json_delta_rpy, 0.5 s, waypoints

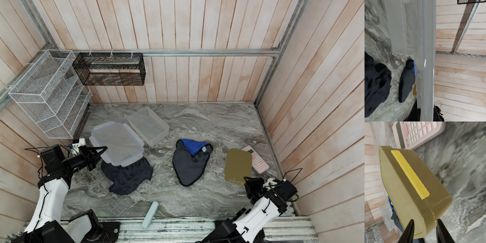R 177 -361 73, 72 16 -67, -66 -15 -74, 26. L 282 271 203, 68 -68 -25, 18 -17 97, 8. Camera -122 -64 890, 63 -1 -78, -1 -100 0

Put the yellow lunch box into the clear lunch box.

{"right": {"position": {"x": -0.8, "y": -0.4, "z": 14.3}, "rotation": {"roll": 0.8, "pitch": -4.2, "yaw": -0.1}, "grip": 0.00}, "left": {"position": {"x": -0.1, "y": 0.0, "z": 0.1}, "grip": 0.00}}
